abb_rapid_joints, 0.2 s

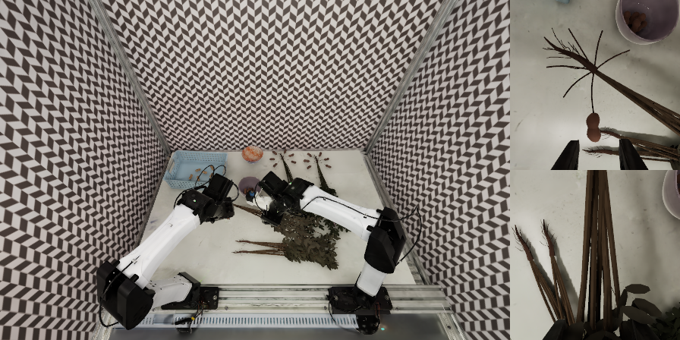R joints 50 103 88 -56 -6 -18, 253 23 149, 13 32 -94, 93 -37 0, 50. L joints -30 71 64 -59 -7 -40, 258 184 182, 40 -9 -91, 17 -97 17, 33. Camera -115 55 888, 63 2 -78, 0 -100 -2
T_ROB_R: MoveAbsJ [49.9,102.5,88.4,-55.6,-5.9,-17.5], vmax, fine, tool0;
T_ROB_R: g_MoveTo 50.4;
T_ROB_L: MoveAbsJ [-30.2,70.7,64.2,-59.1,-7.4,-40.0], vmax, fine, tool0;
T_ROB_L: g_MoveTo 32.8;

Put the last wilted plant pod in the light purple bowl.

T_ROB_R: g_MoveTo 47.2;
T_ROB_L: MoveAbsJ [-31.7,66.7,60.9,-58.1,-9.0,-42.0], vmax, fine, tool0;
T_ROB_L: g_MoveTo 33.7;
